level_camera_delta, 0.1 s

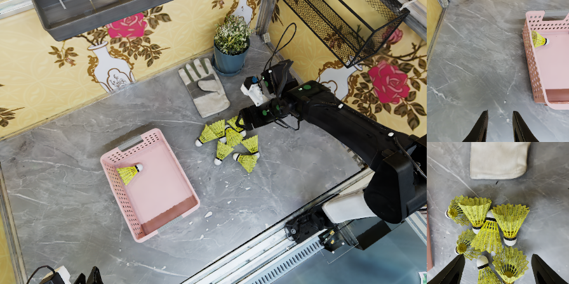R 117 647 310, -45 88 14, 81 34 47, 75. L -282 581 -120, -35 67 65, 88 0 48, 29. Camera 754, 1 94 34, 100 -1 0

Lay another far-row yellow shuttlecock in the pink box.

R496515524502492501501 L500500500500500500501
